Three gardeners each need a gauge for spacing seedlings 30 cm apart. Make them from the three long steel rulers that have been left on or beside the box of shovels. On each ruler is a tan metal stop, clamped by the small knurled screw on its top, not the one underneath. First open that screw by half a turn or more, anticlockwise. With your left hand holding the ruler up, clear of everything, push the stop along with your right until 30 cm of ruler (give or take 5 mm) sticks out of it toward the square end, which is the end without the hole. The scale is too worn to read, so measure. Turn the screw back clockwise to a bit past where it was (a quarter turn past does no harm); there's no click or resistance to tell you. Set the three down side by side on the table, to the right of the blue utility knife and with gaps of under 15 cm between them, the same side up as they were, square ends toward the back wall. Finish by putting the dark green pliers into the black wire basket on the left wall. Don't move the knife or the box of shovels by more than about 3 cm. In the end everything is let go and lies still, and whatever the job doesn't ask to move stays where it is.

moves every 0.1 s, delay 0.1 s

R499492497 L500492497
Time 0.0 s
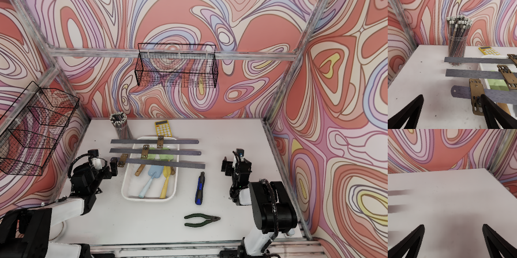C550 R553705380507537592600500492093 L397694369497535594600496504093

R498484494 L500484493499501500500
R485470489496494499500 L502467479493504503500
R471460484492488498500 L505453467487508506500
R450461480485479496500 L508449452476515510500
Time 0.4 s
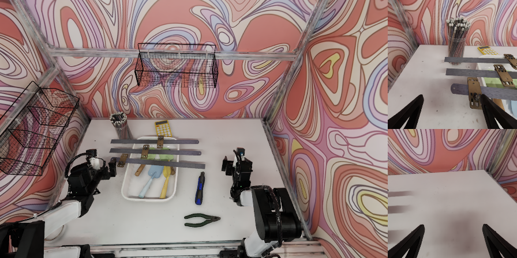C550 R552699378506538592600499494093 L398688366498537593600497503093

R437469478479473493500 L510460439465520512500
R429483473472469491500 L512481426455524511500
R429493467469467490500 L516494416448528508500
R430495463468467489500 L516499420453526505500
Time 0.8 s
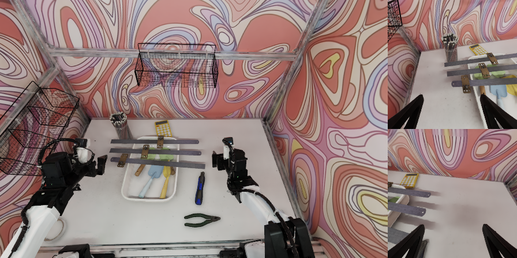C550 R532681376485546587598495520093 L399664355506552586599507489093

R432491461470466489500 L516497428461523501500
R433489461471466489500 L515509445472517499500
R435492461471467489500 L512517462480511498500
R449499463474472490500 L509515476488507498500
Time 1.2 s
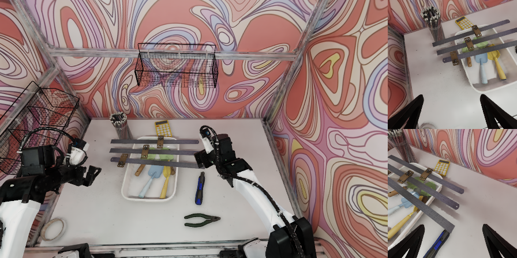C550 R509671369464565567585493553093 L402660340517575564595504470093

R462502466478478491500 L506506487494504498500
R483508472484486493500 L504502494497503499500
R494509479489492495500 L503500496498503499500
R499509484492495497500 L502499498
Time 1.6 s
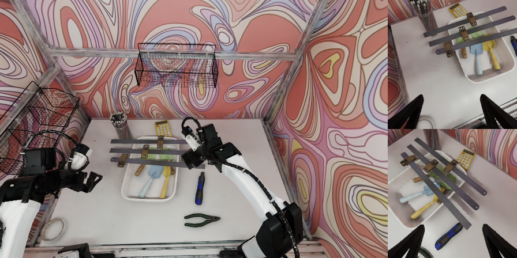C550 R497669363457577547572497569093 L403663335520580557594500466093

R499505489495497498500 L501497499
R497503492497497499500 L500496501
R497501494497497500500 L500496501
R496500496498498500500 L500498501
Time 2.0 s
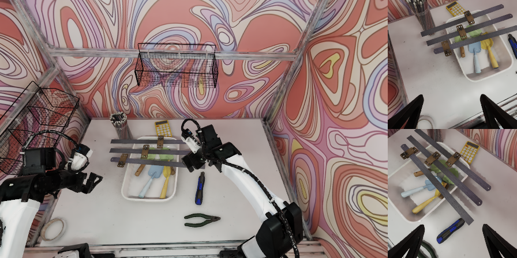C550 R497670360458580543571499571093 L404663335522580556594499465093

R497499498
R498500499
hold
hold
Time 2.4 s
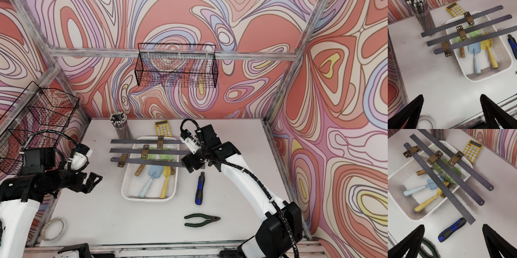C550 R497670360458581541570500572093 L404663335522580556594499465093

hold
R491505503500495499460
R482510506499490498460
R463520512498479495476
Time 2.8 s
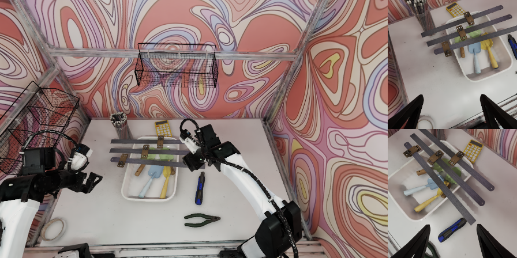C550 R495671360457581540568500573064 L404663335522580556594499465093

R450528516497470493500
R440534518497463493500
R439537515497460494500
R442536512497462495500
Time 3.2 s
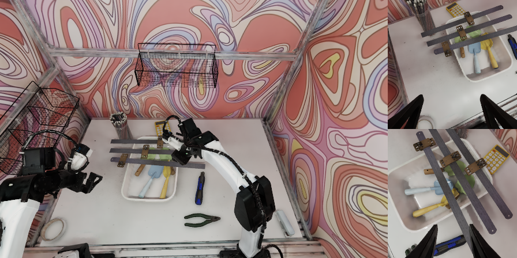C550 R478680367453585525545498589051 L404663335522580556594499465093

R445534509497464497500
R456530504497473498500
R467529500497482498500
R483521494496490498500
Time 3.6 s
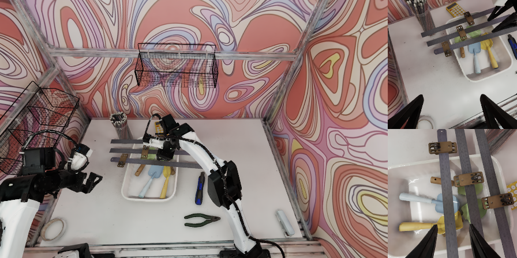C550 R459691373450586509514498599051 L404663335522580556594499465093

R492512494497495498500
R499505495497498499500
R501503497
R501504497
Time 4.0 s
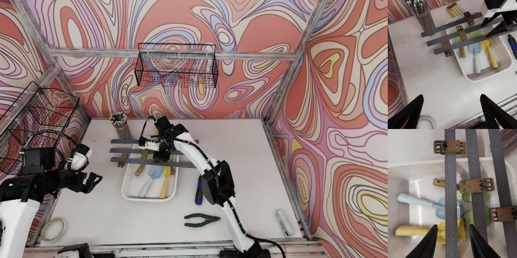C550 R455694373451587505508498600051 L404663335522580556594499465093

R501506497
R502507497
R501507497
R502506497
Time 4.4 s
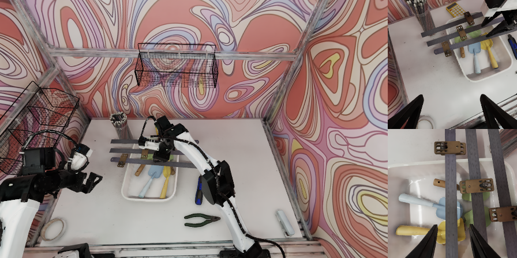C550 R455694372451587505508499600051 L404663335522580556594499465093

R502504498
R501502499
hold
hold
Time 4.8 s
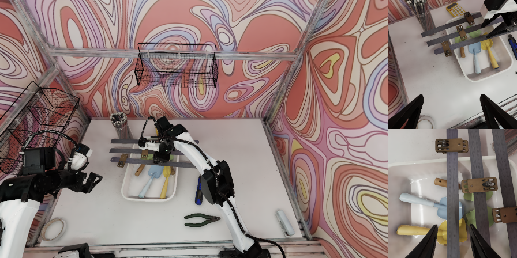C550 R455695372451587503507500600051 L404663335522580556594500465093

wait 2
R499505500
R498509500501500500500
R494516500
R490521501503500501500
R486519503504500502500
R484518503504500502500
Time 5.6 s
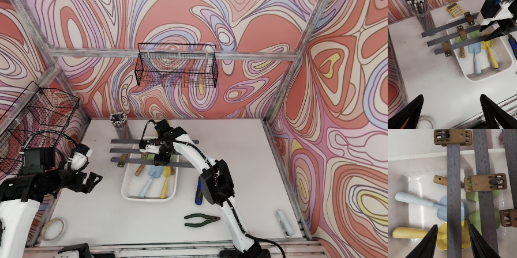C550 R455701371452588502507502600051 L404663335521580556594500465093

R484513505504501502500
R486513505503501502500
R490512504
R493511503
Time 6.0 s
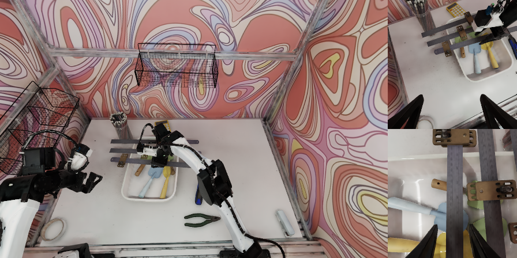C550 R451705371450587503506500600051 L404663335521580556594500465093

R494507502
R495505501
R496503501
R497503501
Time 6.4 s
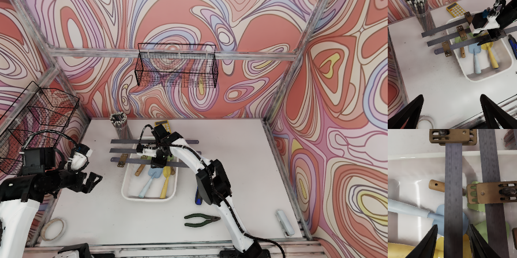C550 R450706372450586503506499600051 L404663335521580556594500465093

R497503500
R497503500
R498503500
hold
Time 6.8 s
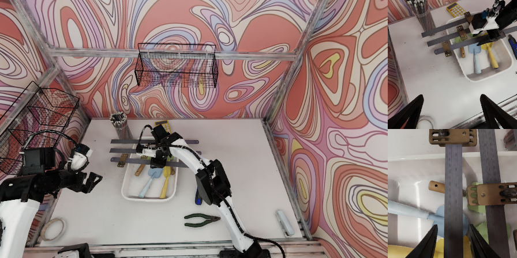C550 R449707372449586504506499600051 L404663335521580556594500465093

hold
R501501502
R501500501
hold
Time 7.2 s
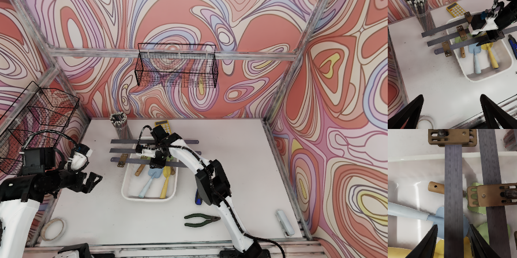C550 R449707372450586505507499600051 L404663335521580556594500465093

hold
R501500500500500500460
R501499500500500500460
R501500500500500500468
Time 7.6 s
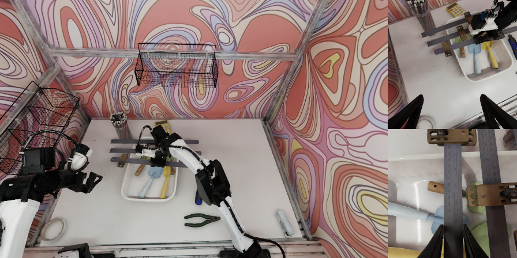C550 R449707372450586505507498600030 L404663335521580556594500465093

R500500499500500500474
R500497499500500500474
R500494499500500500474
R504484499
R508474499
R519462496
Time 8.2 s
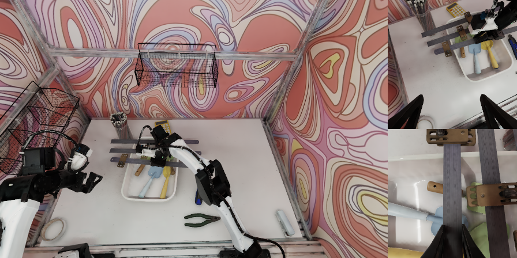C550 R449707372450587505507499600027 L404663335521580556594500465093

R530452495
R544451490504499502490 L509504503502502495460
R557451487507498504490 L519507505504505489460
R564455485510497506490 L539515510507511477468
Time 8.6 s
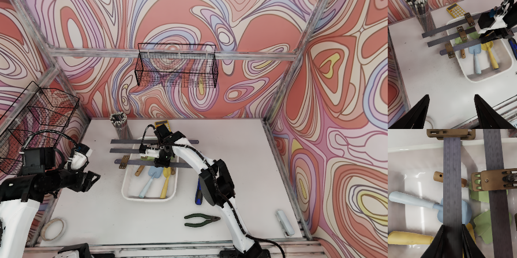C550 R458704368454589502507502600027 L404663336523579557594499465064

R562460487512496508490 L556519513510517468488
R559464488513495509490 L570518516511524461494
R560467491514495509490 L576513519513528458500
R555467490515494510490 L578507522512531457500
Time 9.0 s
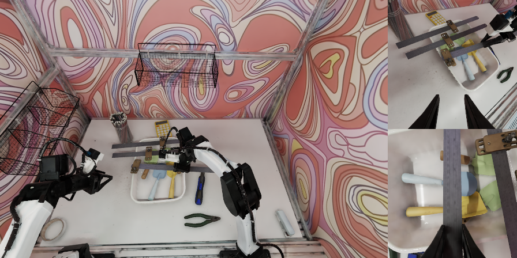C550 R481701361454589504507500600027 L418674339551567554584475452042

R551469487515492510490 L577506521510534457500
R550470485514492510490 L576502519508537459500
R551472485514491509490 L574500516508540461500
R550474484513491509490 L564495511508537467500
